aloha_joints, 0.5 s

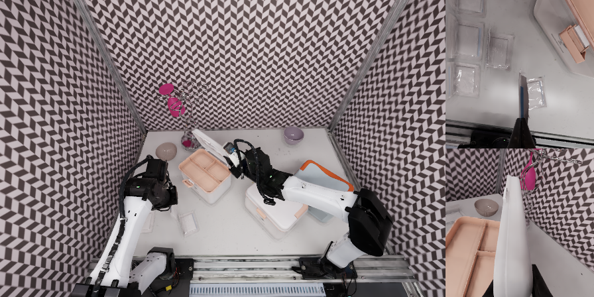R joints 48 94 66 11 9 -16, 361 60 249, 74 60 -29, 67 -68 30, 24. L joints -5 60 61 -74 -2 -15, 202 292 181, 28 1 -96, 18 -98 4, 1. Camera -109 62 878, 63 2 -78, 0 -100 -3
[-0.084, 1.045, 1.067, -1.298, -0.037, -0.262, 0.01, 0.845, 1.638, 1.148, 0.195, 0.156, -0.275, 0.25]

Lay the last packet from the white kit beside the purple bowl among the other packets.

[0.008, 0.900, 0.790, -1.144, 0.002, -0.026, 0.00, 0.933, 1.664, 1.104, 0.284, 0.332, -0.504, 0.19]
